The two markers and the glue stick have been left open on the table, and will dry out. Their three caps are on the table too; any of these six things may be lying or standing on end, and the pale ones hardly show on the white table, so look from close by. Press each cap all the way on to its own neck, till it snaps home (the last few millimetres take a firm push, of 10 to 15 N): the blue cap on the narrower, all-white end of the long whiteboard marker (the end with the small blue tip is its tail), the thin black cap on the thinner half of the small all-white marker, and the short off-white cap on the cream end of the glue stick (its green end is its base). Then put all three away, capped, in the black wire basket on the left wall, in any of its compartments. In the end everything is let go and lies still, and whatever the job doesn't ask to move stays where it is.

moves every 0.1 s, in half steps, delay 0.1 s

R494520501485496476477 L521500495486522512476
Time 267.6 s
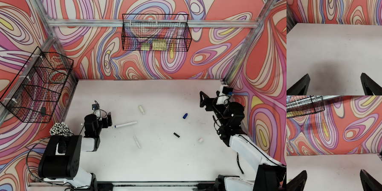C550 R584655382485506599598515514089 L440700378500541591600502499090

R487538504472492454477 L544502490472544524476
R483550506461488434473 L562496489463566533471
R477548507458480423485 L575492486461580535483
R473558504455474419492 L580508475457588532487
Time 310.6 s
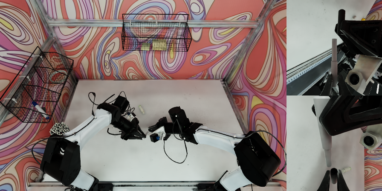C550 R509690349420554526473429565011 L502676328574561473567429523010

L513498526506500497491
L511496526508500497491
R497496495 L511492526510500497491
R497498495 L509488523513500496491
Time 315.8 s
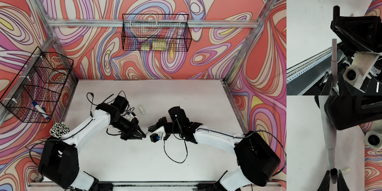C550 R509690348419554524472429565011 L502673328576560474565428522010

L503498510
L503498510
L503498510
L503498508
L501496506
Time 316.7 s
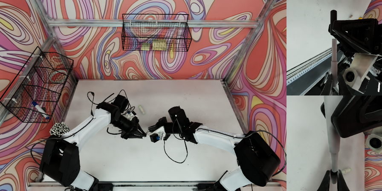C550 R509690348419554524472429565011 L502673329576560474565427520010

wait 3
L498504500
L500504500
L500506502
L502506502
L503506505
L503506505
L503506506
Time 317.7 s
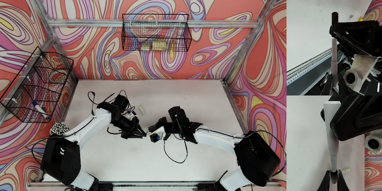C550 R509690348419554524472429565011 L502674329576560474565427521010

L503504505
L501502504
hold
hold
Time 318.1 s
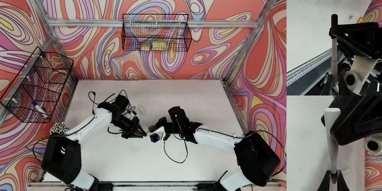C550 R509690348419554524472429565011 L503675330576560474565427521010

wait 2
L500502502
L501504504
L503504506
L503506506
L503504506
L503506506
L503506506
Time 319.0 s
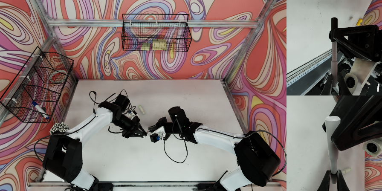C550 R509690348419554524472429565011 L503675331576560474565427521010

L503506506
L501504504
hold
hold
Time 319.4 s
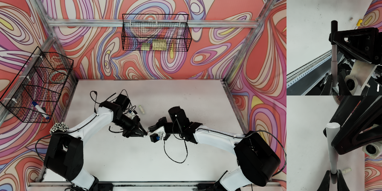C550 R509690348419554524472429565011 L503676332576560474565427521010

hold
R499498496 L501504504
R495494493 L503506506
R495492491 L505508511
R495490489 L505510511
R494488487 L507510511
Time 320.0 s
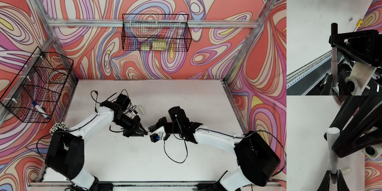C550 R509690348419554524472429565011 L504676333576560474565427521010

R490484482 L506512513
R478464469503492508490 L505516525508498503491
R466446457504484517490 L501518536514496504491
R452424439507472525490 L497522552521494507491
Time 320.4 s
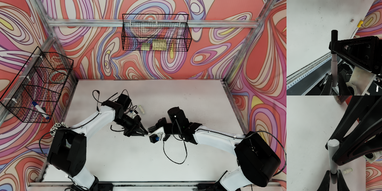C550 R508690347420555524472430566011 L504678334576560473565427522010

R440404423508462531490 L495530566527492510491
R432388408509452538490 L493534580533490511491
R423368390512444544490 L491540592539488512491
R421360384511440548490 L490540598542486514491
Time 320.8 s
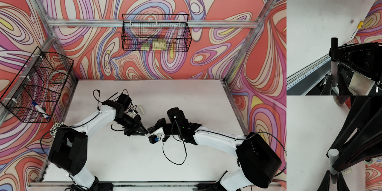C550 R508689346420555524472430566011 L505679335575560473565428522010

R418352377513436550490 L489542604544486514491
R420354378513436550490 L489542604544486514491
R420354378513436550490 L489540604544486514491
R420354380513436550490 L489542604544486514491
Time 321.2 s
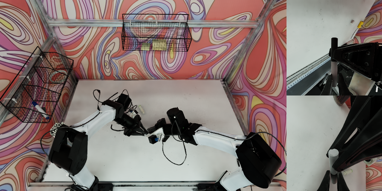C550 R507689346420555524472430566011 L504679335575560473565428522010

R422354380513436550490 L491540604544486514491
R422352380513436550490 L491540604544486514491
R422352380513436550490 L491540606544484514491
R422352380513436550490 L491540606546484515491
R422352380513436550490 L491540606546484515491
R442390411511452538490 L491530578535488511491
R462428442507468525490 L493520550523492507491
R482466473504484513490 L495508523512496504491
R500502502500498500490 L496498497502500500491
hold
R496498497 L496502501
R497498495500496502523 L496502501
R497498495500496502523 L496502501
R496498497502496502519 L496502501
L494502499
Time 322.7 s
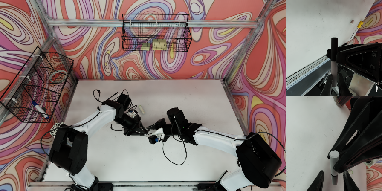C550 R507689345419554522472431566032 L504679335576560473565428522010

L496502499
L496500497
R531488494496506497508 L499500496
R560474488492510497508 L499500496
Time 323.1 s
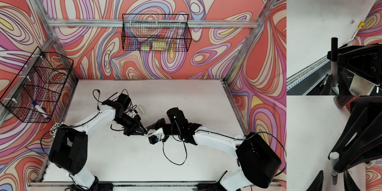C550 R507689345418554522471430565035 L504679335575561474566428522010

R579474483476524497509 L480480487501498504491
R588484478464536495506 L463462479501496506491
R583516473445550492500 L433444491505486519491
R582540475429564488500 L412436506510478532491
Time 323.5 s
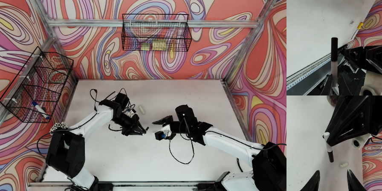C550 R516681345420553528480433571045 L501676334575562477567428522010

R585552482425576485500 L393430531514466546491
R589550486425582487500 L380430548516458557491
R590544488429588488500 L369434552515450563491
R592542491433590491500 L361440553513444564491
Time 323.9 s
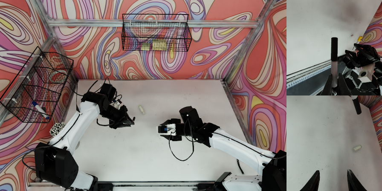C550 R525684343431565532504459591045 L486663342564577498575438525010

R592538491437594491500 L357444553513436564491
R594532493441596492500 L355442554515432565491
R594528493445598492500 L355440556518428561491
R594522495450600493500 L354436560520424559491
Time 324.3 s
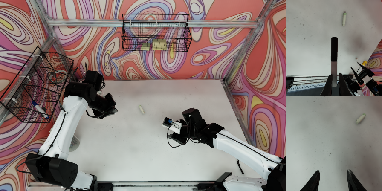C550 R536689341448577535541486590045 L468652352536590524580457541010

R592518495456600494500 L351440566520420557491
R594516493460602494500 L351442570520418557491
R594514493465604493500 L351442570524416556491
R596514493469606492500 L349438570527416554491
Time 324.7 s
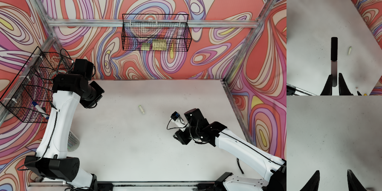C550 R546692340465587536576503565045 L449641363500590544571469563010

R596512493473606492500 L349432566531416553491
R598514494477608491500 L349426568535414551491
R600516492479608489500 L352440558530424545491
R600518490484608488500 L357452553527432536491
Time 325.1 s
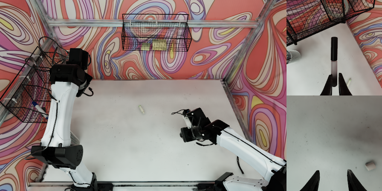C550 R556693341484592536597509522045 L429632374462578549550472582010

R602520490488608484500 L367482538515450522491
R603518488490608482500 L381504530507466509491
R605516488497608481500 L403528531500482500491
R605514488501608480500 L422542538497492494491
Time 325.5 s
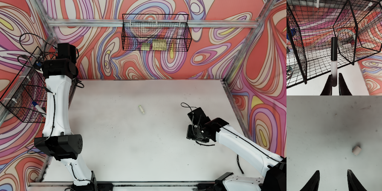C550 R566697341503595531596505473045 L408630379444571542531471591010

R596520489505596478500 L445554549493500489491
R589528488505584477500 L458564555492504487491
R572546488505560478500 L464560554494504487491
R560564486503542480500 L467552550495504489491
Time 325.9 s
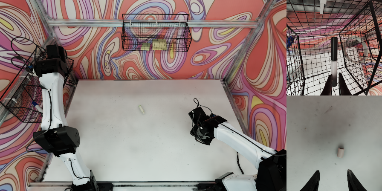C550 R576700342520594526576502435045 L398638383446576536526474593010

R544550486502526484500 L472536542499504492491
R533526493504516486500 L474530539499502494491
R527504496506510487500 L484520530
R529500492504508486500 L491514523
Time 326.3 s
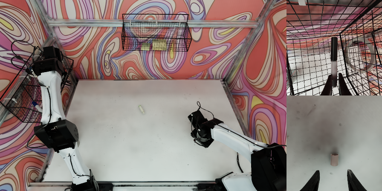C550 R579707342524594524568501427045 L393644387451580535526475593010

R530502486500508484500 L496512514
R531502484498506484500 L496508512
R526500486498506486500 L496508512
R520500489499504490500 L496508512
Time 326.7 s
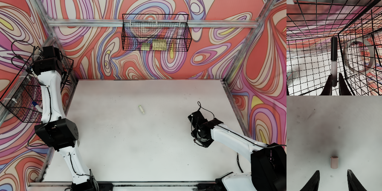C550 R580707342527593525567500426045 L393644388452580535526475593010

R513498492499502494500 L497508510
R507498493 L497508506
R503496496 L497504504
hold
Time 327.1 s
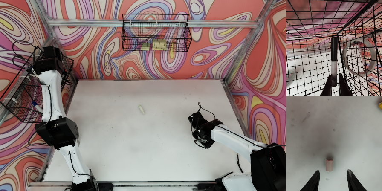C550 R582708341531592524566497425045 L393646390452581535526476593010

hold
hold
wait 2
L498498502502500500514
L498498500502500500514
